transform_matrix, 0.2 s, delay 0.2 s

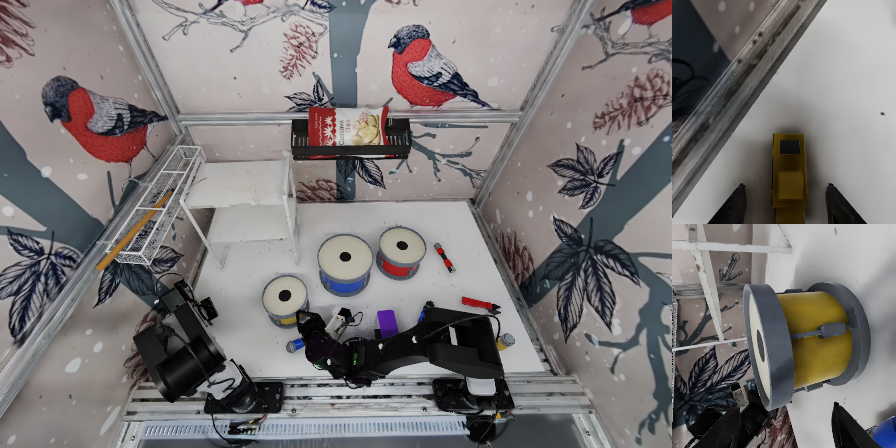R 173 154 106, 74 56 -37, -30 -22 -93, 60. L 241 498 22, 50 30 -81, 54 -84 2, 51. Camera -124 59 879, 65 -1 -76, -1 -100 0
right matrix: 0.605 -0.301 0.737 0.173 -0.797 -0.218 0.564 0.154 -0.009 -0.928 -0.372 0.106; gripper: 0.060
left matrix: 0.676 0.543 0.497 0.241 0.452 -0.839 0.301 0.498 0.581 0.021 -0.813 0.022; gripper: 0.051

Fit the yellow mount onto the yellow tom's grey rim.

right matrix: 0.606 -0.302 0.736 0.173 -0.796 -0.219 0.565 0.154 -0.010 -0.928 -0.373 0.107; gripper: 0.061
left matrix: 0.681 0.548 0.486 0.242 0.450 -0.837 0.312 0.499 0.577 0.007 -0.817 0.018; gripper: 0.000
